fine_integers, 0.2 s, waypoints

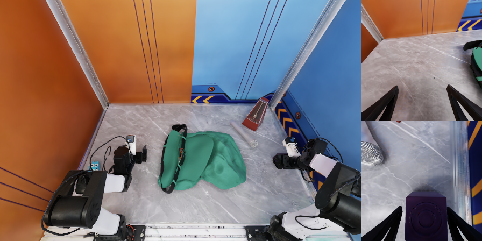R 310 -462 36, 48 -1 -88, 0 -100 1, 83. L 374 296 68, 91 -3 -40, -6 -100 -7, 92. Camera -60 57 793, 65 1 -76, 0 -100 0
30972,-46209,3630,30336,92,7725,8334,37445,29554,6784,-26096,1330,-17027,9200

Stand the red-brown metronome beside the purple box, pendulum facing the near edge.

30412,-46076,9146,29260,-668,8903,8422,37451,29555,6796,-26092,1329,-17033,9200
